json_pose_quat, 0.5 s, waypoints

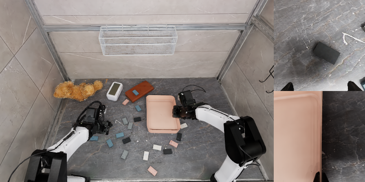R 399 -184 63, 47 14 -87, -5 -98 -18, 2. L 320 252 64, 51 -11 -85, -21 -98 0, 65. Camera -122 55 885, 65 0 -76, -1 -100 -1
{"right": {"position": [0.399, -0.184, 0.063], "rotation": [0.082, -0.967, 0.046, -0.238], "gripper": 0.002}, "left": {"position": [0.320, 0.252, 0.064], "rotation": [0.028, 0.957, -0.102, 0.271], "gripper": 0.065}}

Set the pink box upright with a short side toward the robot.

{"right": {"position": [0.406, -0.178, 0.058], "rotation": [0.076, -0.948, 0.095, -0.292], "gripper": 0.000}, "left": {"position": [0.267, 0.290, 0.052], "rotation": [0.007, 0.966, -0.026, 0.258], "gripper": 0.064}}
